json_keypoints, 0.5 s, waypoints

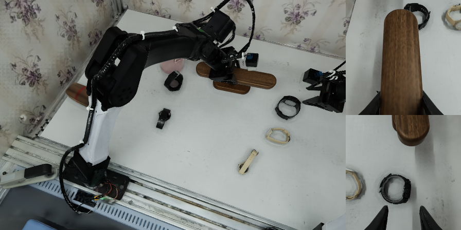R 424 -234 118, 26 53 -81, 96 -2 29, 44. L 436 -7 109, 26 -63 -73, -96 -6 -29, 49. Camera -100 14 714, 47 17 -87, 33 -94 -1
{"right": {"points": [393.5, -297.6, 214.5, 393.8, -233.3, 108.3, 455.0, -234.4, 127.0]}, "left": {"points": [405.0, 68.3, 196.8, 403.0, -9.4, 99.1, 469.1, -5.3, 118.9]}}

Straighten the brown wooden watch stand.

{"right": {"points": [393.2, -297.2, 214.5, 393.7, -232.6, 108.5, 454.8, -234.0, 127.2]}, "left": {"points": [407.9, 60.2, 169.8, 402.8, -15.2, 72.0, 460.0, -14.4, 86.2]}}
